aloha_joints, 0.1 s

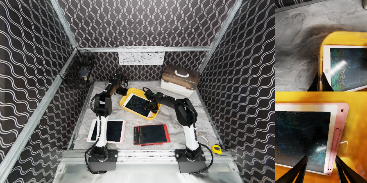R joints 35 123 90 -48 -2 60, 358 -44 23, 11 13 -99, -41 -90 -16, 70. L joints -9 136 118 -58 15 15, 507 181 66, 20 -29 -94, -46 -87 17, 9. Camera -133 59 897, 63 0 -77, 0 -100 -1
[-0.163, 2.367, 2.063, -1.006, 0.268, 0.261, 0.09, 0.610, 2.146, 1.579, -0.830, -0.042, 1.051, 0.75]

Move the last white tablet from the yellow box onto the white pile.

[-0.196, 2.369, 2.044, -1.026, 0.332, 0.227, 0.00, 0.625, 2.156, 1.587, -0.713, -0.138, 1.049, 0.75]
